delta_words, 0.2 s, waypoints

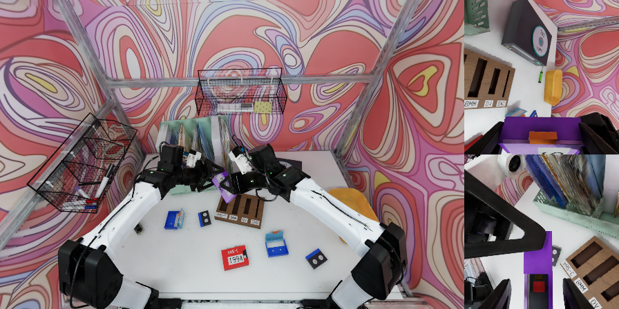R -32 567 419, -74 58 34, 64 47 60, 48. L -76 572 455, 79 49 37, 51 -86 6, 70. Camera 843, -2 71 70, 100 3 0

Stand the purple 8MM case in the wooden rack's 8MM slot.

R right 0 tipaway 0 close 48 L up 1 tipaway 0 close 40
